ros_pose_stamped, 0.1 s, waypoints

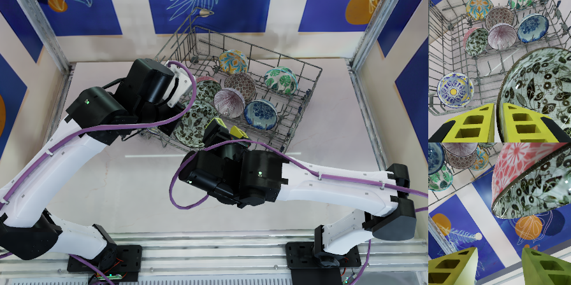R 217 -33 351, 96 1 -27, 15 83 54, 35. L 267 80 357, 62 -34 -71, -60 -78 -16, 5. Camera -179 -4 938, 52 0 -86, -2 -100 -1
right_pose: {position: {x: 0.2169, y: -0.0334, z: 0.3506}, orientation: {x: 0.233, y: 0.763, z: 0.181, w: 0.575}}
right_gripper: {position: 0.0354}
left_pose: {position: {x: 0.2666, y: 0.0798, z: 0.3575}, orientation: {x: 0.865, y: -0.326, z: 0.377, w: 0.052}}
left_gripper: {position: 0.0045}

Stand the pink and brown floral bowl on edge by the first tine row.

right_pose: {position: {x: 0.2169, y: -0.0294, z: 0.3386}, orientation: {x: 0.220, y: 0.782, z: 0.197, w: 0.548}}
right_gripper: {position: 0.0357}
left_pose: {position: {x: 0.2671, y: 0.0798, z: 0.3571}, orientation: {x: 0.864, y: -0.328, z: 0.379, w: 0.052}}
left_gripper: {position: 0.0000}
